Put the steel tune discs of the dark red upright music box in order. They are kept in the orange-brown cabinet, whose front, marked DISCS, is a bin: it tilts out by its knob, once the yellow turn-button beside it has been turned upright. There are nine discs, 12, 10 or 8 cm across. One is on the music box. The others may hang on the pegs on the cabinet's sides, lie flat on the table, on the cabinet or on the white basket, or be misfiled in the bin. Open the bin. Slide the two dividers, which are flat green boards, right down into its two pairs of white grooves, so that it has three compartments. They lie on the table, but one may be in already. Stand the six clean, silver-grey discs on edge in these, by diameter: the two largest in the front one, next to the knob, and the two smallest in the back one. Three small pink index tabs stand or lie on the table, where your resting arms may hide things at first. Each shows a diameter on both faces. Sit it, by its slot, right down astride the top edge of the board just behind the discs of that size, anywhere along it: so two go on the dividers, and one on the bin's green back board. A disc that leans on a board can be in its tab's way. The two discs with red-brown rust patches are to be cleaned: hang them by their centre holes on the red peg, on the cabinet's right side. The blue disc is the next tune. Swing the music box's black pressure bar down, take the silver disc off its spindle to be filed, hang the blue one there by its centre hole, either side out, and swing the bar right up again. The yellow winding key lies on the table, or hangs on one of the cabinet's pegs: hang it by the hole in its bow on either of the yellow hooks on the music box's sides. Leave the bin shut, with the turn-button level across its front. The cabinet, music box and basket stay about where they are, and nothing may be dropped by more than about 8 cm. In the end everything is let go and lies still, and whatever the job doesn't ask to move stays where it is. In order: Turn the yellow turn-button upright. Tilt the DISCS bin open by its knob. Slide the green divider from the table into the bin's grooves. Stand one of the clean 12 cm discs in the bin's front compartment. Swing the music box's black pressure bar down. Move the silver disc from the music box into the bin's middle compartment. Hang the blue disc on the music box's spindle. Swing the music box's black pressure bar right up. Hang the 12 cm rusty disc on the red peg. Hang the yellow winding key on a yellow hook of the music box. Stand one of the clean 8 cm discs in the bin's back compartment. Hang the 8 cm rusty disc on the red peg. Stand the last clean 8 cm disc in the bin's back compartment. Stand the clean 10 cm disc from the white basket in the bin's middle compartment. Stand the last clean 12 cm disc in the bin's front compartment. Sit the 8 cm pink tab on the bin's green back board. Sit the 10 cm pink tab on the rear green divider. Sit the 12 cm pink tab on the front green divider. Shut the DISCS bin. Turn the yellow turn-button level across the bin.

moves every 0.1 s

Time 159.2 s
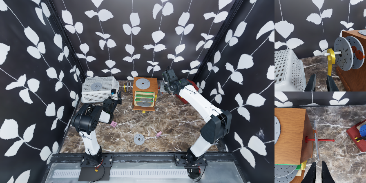C550 R555655388501578563600502496012 L467674396527499596596501473019

hold
hold
hold
hold
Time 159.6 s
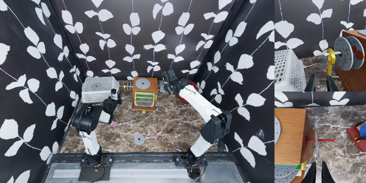C550 R555655389501578563600502496012 L467674396527499596596501473019

hold
hold
hold
hold
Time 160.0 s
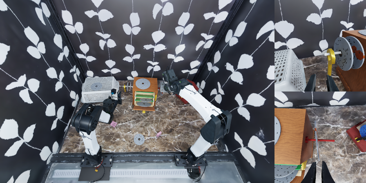C550 R555655389501578563600502496012 L467674396527499596596501473019

hold
hold
hold
hold
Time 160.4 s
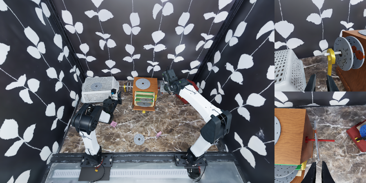C550 R555655389501578563600502496012 L467674396527499596596501473019

hold
hold
hold
hold
